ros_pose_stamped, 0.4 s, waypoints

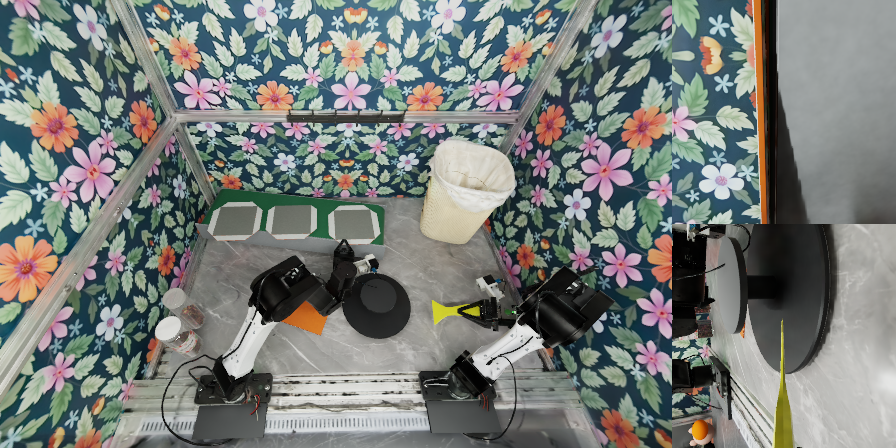R 169 -340 111, 27 87 -42, -1 -43 -90, 7. L 415 -6 93, 99 -7 -10, -10 1 -99, 44. Camera -146 42 898, 64 -2 -77, -2 -100 1
right_pose: {position: {x: 0.1686, y: -0.3396, z: 0.1107}, orientation: {x: -0.839, y: 0.075, z: -0.112, w: 0.528}}
right_gripper: {position: 0.0072}
left_pose: {position: {x: 0.4151, y: -0.0058, z: 0.0928}, orientation: {x: -0.505, y: 0.545, z: -0.490, w: 0.456}}
left_gripper: {position: 0.0438}

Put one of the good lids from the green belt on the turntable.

right_pose: {position: {x: 0.1647, y: -0.3336, z: 0.1211}, orientation: {x: -0.826, y: 0.085, z: -0.092, w: 0.549}}
right_gripper: {position: 0.0000}
left_pose: {position: {x: 0.4190, y: -0.0098, z: 0.0948}, orientation: {x: -0.498, y: 0.544, z: -0.499, w: 0.455}}
left_gripper: {position: 0.0450}
